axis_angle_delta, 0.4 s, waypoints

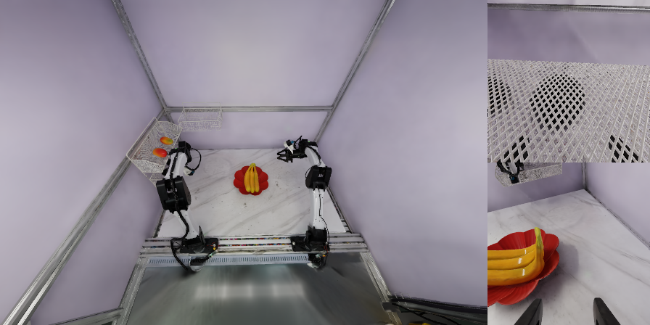R 521 -199 156, 14 95 -28, 97 -19 -16, 42. L 377 512 191, 3 76 -65, -100 0 -4, 64. Camera -135 64 872, 64 -1 -77, -2 -100 0

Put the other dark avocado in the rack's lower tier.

right position: 0.0 0.0 0.0; rotation: 0.10 0.99 0.01 0.1; gripper: 4.3
left position: 0.7 -7.6 5.1; rotation: 0.69 0.09 -0.72 13.3; gripper: 6.4
